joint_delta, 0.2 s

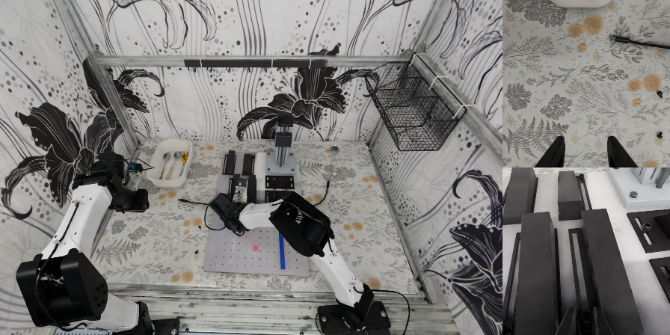R joints 49 132 83 -7 51 48, 430 -9 30, 82 -23 -52, -27 -96 0, 13. L joints 6 87 77 -61 5 12, 334 328 176, 34 -4 -94, -12 -99 0, 38. Camera -128 -11 869, 65 -3 -76, -7 -100 -2

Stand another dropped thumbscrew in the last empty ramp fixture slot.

R500466499501500501499 L450489455500487486501
